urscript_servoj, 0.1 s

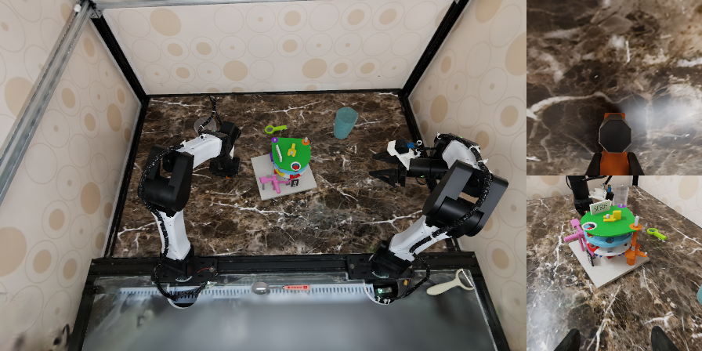R joints -31 96 64 -82 -65 -117, 274 -294 179, 33 87 -38, 94 -35 0, 58. L joints -19 111 70 -44 -1 -12, 338 184 21, 9 -1 -100, -14 -99 0, 19. Camera -150 43 923, 47 1 -88, -2 -100 -2
servoj([-0.5431, 1.6726, 1.1094, -1.4287, -1.1424, -2.0387]) # right
rq_move(97) # right
servoj([-0.3324, 1.9369, 1.2221, -0.7755, -0.0203, -0.2155]) # left
rq_move(203) # left

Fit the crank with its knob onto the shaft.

rq_move(95) # right
servoj([-0.3323, 1.9307, 1.2295, -0.7888, -0.0201, -0.2136]) # left
rq_move(255) # left
